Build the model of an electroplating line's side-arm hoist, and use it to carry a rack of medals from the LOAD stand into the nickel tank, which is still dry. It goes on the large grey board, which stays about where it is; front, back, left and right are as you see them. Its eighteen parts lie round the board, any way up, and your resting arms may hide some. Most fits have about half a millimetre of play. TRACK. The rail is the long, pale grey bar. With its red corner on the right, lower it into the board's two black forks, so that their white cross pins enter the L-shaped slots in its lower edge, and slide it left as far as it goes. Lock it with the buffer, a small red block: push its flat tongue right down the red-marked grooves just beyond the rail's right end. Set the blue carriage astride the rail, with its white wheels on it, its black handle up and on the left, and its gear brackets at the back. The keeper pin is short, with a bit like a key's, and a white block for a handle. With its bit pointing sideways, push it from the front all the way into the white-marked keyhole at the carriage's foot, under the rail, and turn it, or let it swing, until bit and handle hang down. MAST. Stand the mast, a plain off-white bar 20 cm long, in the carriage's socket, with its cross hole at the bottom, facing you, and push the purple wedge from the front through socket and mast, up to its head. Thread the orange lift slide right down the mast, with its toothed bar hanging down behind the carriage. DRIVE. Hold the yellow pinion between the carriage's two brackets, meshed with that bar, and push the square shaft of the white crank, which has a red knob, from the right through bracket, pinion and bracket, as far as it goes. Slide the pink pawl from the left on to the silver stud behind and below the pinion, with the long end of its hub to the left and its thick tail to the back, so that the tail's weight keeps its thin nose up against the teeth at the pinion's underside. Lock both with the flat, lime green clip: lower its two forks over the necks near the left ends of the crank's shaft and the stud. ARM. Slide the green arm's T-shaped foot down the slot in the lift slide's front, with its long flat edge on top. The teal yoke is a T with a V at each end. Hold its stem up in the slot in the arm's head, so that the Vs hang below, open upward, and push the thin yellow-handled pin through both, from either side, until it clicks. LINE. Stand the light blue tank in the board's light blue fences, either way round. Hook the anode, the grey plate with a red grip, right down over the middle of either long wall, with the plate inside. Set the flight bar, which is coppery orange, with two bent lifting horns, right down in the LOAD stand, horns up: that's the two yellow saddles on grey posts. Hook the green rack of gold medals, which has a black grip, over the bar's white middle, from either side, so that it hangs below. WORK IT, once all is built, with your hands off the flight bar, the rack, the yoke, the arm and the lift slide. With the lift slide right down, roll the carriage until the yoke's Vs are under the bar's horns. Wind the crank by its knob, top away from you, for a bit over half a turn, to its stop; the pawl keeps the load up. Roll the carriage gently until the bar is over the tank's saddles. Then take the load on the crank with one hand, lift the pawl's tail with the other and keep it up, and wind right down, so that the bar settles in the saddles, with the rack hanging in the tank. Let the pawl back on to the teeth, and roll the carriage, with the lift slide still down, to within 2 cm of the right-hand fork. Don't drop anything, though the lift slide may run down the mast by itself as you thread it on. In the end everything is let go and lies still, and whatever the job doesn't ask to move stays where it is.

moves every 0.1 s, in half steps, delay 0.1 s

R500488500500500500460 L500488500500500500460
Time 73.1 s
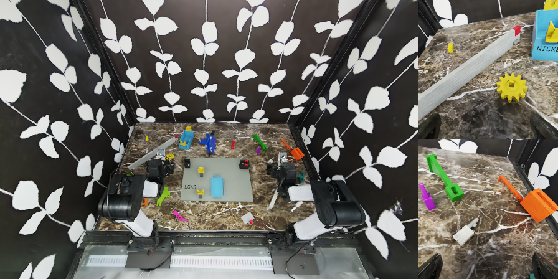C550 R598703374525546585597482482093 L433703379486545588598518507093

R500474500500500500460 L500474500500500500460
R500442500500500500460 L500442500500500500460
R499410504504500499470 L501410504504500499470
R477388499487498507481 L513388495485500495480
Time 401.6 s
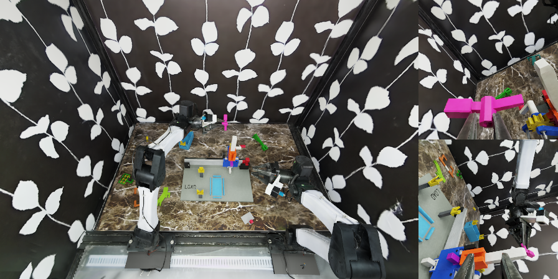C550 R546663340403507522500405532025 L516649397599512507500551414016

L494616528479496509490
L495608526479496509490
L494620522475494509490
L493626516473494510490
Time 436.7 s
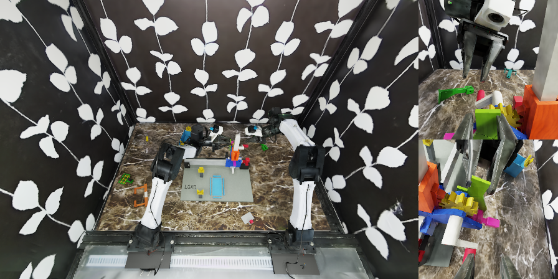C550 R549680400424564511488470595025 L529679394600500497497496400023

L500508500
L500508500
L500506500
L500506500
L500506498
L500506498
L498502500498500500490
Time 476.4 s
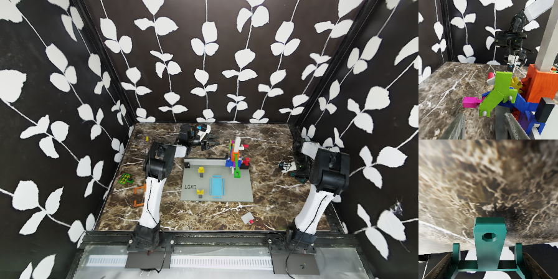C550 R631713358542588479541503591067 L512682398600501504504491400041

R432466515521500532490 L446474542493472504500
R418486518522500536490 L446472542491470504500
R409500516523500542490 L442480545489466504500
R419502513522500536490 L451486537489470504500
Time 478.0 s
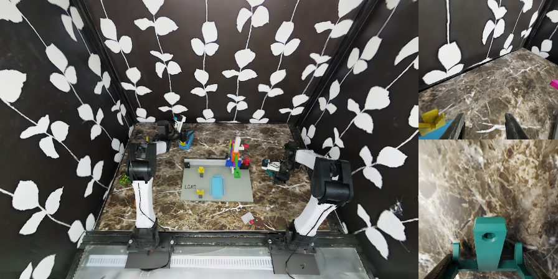C550 R591717361480598506534501594067 L474686423576522561565474429041

R411470513524496546490 L431494513490468508500
R405466516527494549490 L423498513488466509500
R417466514524494544490 L436496508490470508500
R412462509523492548490 L428498505488468511500
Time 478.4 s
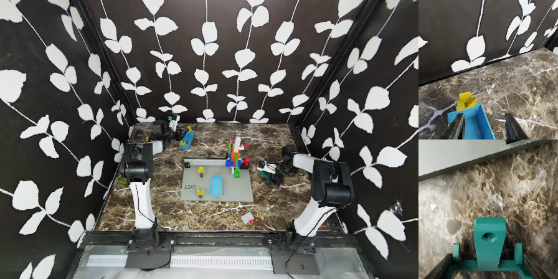C550 R580718359464592511531501595067 L463688426564530571577473442041

R408458508525492550490 L423500502486466511500
R417458506522494544490 L434496500488472511500
R414452500523492548490 L424498498488468511500
R412448501524490552490 L419502495486466513500
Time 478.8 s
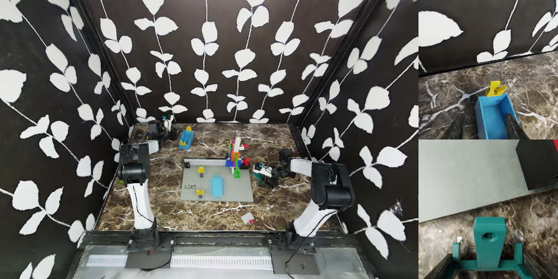C550 R569717357448584513527502596067 L453690428551539577586473457041

R422450500522492546490 L431498492490470510500
R419446495521490549490 L424498490488470513500
R416440491521488551490 L419500487486468513500
R427442491520488547490 L430498487488472513500
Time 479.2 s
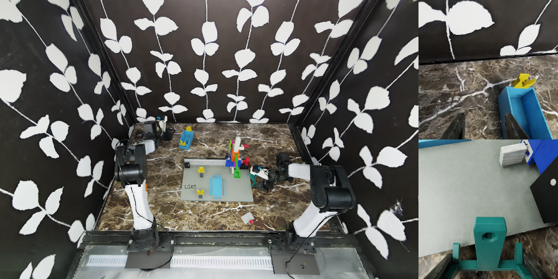C550 R560715353434574515523501597067 L441693427536547581593476473041

R425438484519486549490 L423500484488470513500
R424434480520484553490 L418500481487468515500
R430436478517486550490 L428498481488472513500
R431436476516484548490 L421500476487470515500
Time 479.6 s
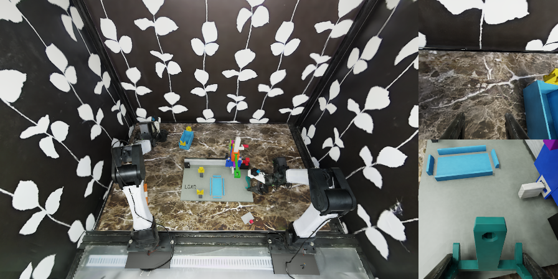C550 R551713348421560513518501598067 L430696426521555581597480489041

R433434474516482548490 L419502475485470516500
R440436476516484544490 L427498477487472515500
R444438475515484542490 L423500476487472515500
R448438478514484538490 L424498478487472517500
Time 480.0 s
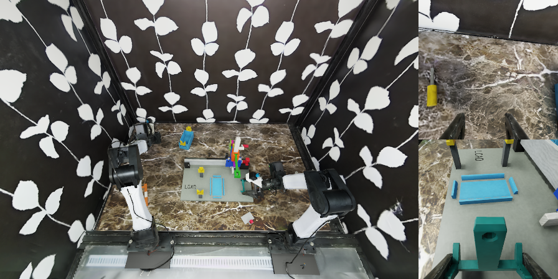C550 R543710343412547509511501599067 L418701422505564577599486505041

R451440480513484534490 L426494481489474517500
R455442483513486530490 L435496492491478516500
R463446488512490526490 L445498502495484513500
R469450490511490524490 L457502509496488511500
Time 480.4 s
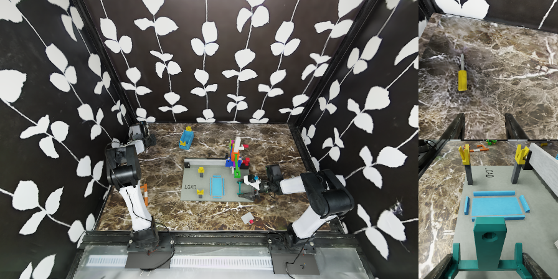C550 R537707339408538506507501600067 L408703419493569572598493517041

R472454494511492522490 L465514508496490509500
R476456495511492520490 L472524504493492508500
R478460492508492519490 L476524503493494506500
R480462494508492517490 L477516505495494505500
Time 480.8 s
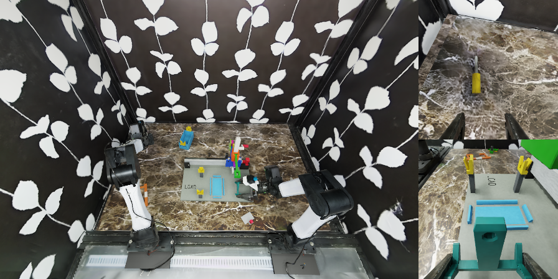C550 R534705338406534506506499600067 L404704420487570570597496522041

R480464492507492515490 L477510507497494505500
R481466490507490515490 L477510507497494507500
R483468489505490515490 L481510506497496505500
R486470493505492513490 L485508505
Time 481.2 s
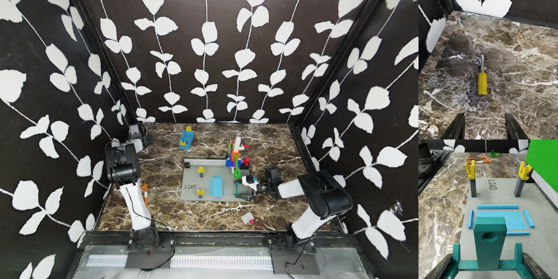C550 R532704338405532505505498600067 L402706420484571569597498525041

R488472492505492513490 L489506504
R490474492504492511490 L491502504
R492476491504492511490 L493502504
R492476490504492511490 L495502503
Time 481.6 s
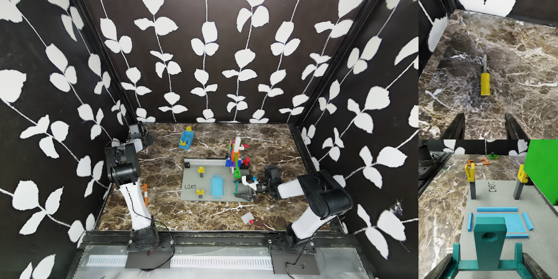C550 R532703338405531505505498600067 L401707421483571568597498525041

R492478491504492509490 L496504501
R495484495504494507490
R498488498
R498492502
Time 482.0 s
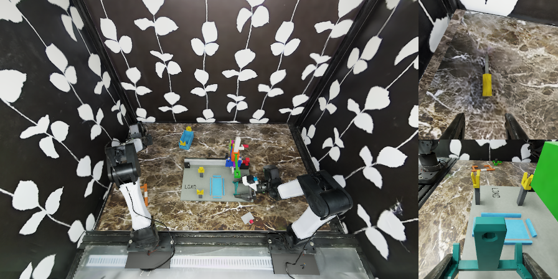C550 R531701336404527502502498600067 L400707421482571568597500525041

R498496502
hold
hold
hold
